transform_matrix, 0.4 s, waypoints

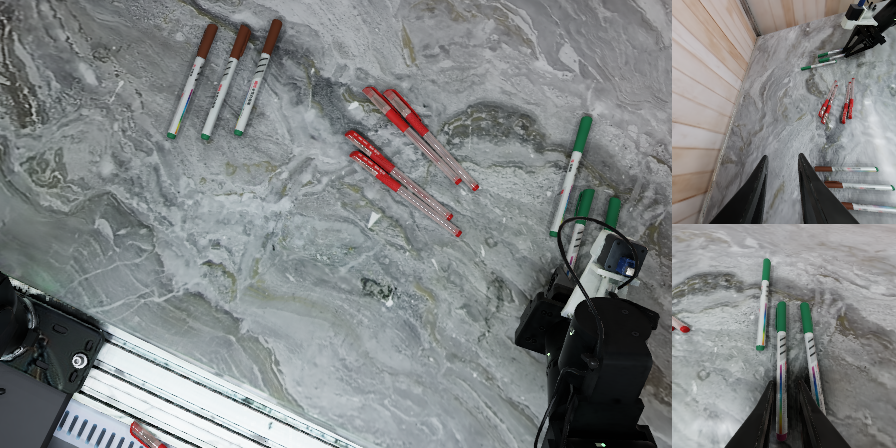R 287 -222 14, 69 7 -72, 10 -99 0, 24. L 458 173 212, 24 -75 -61, -96 -9 -26, 29. Camera 145 -10 746, 13 6 -99, 41 -91 0
right matrix: 0.712 0.101 0.695 0.287 0.070 -0.995 0.074 -0.222 0.699 -0.004 -0.715 0.014; gripper: 0.024
left matrix: -0.142 -0.961 0.237 0.458 -0.651 -0.090 -0.754 0.173 0.746 -0.262 -0.612 0.212; gripper: 0.029

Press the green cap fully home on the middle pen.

right matrix: 0.643 0.097 0.760 0.295 0.038 -0.995 0.094 -0.219 0.765 -0.032 -0.643 0.041; gripper: 0.025
left gripper: 0.030
